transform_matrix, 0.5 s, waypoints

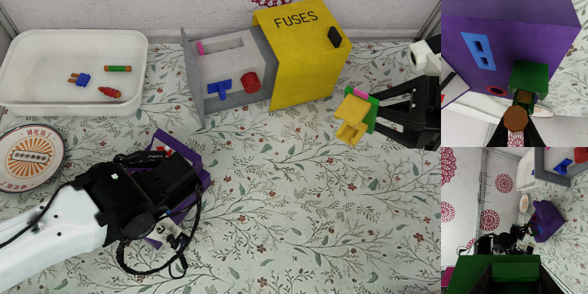R 284 -205 323, 29 91 -28, 13 -33 -94, 40. L 233 170 113, 43 29 -85, -79 58 -20, 16. Camera 15 5 708, 49 -1 -87, -1 -100 0
right matrix: 0.949 0.127 0.287 0.284 -0.233 -0.330 0.915 -0.205 0.211 -0.935 -0.284 0.323; gripper: 0.040
left matrix: -0.438 -0.789 0.432 0.233 -0.759 0.582 0.294 0.170 -0.483 -0.199 -0.853 0.113; gripper: 0.016

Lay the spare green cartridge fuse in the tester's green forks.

right gripper: 0.000
left matrix: -0.442 -0.791 0.424 0.230 -0.748 0.586 0.312 0.174 -0.494 -0.179 -0.851 0.106; gripper: 0.000
